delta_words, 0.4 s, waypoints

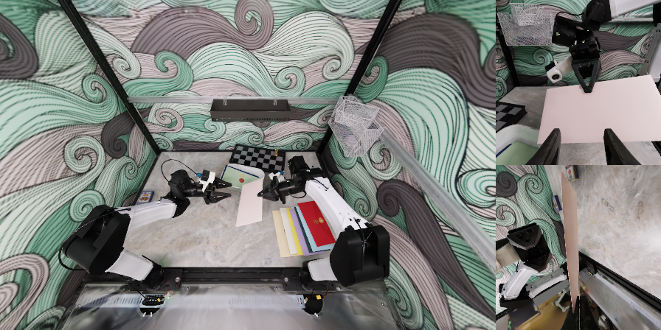R 52 574 327, -87 49 0, 47 85 -25, 2. L -79 558 340, 100 0 0, 0 0 -100, 44. Camera 801, 0 76 65, 100 0 0

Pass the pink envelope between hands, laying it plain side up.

R down 127 near 36 tipaway 19 ccw 9 tipleft 3 close 2 L right 1 down 2 away 1 tipaway 0 open 1
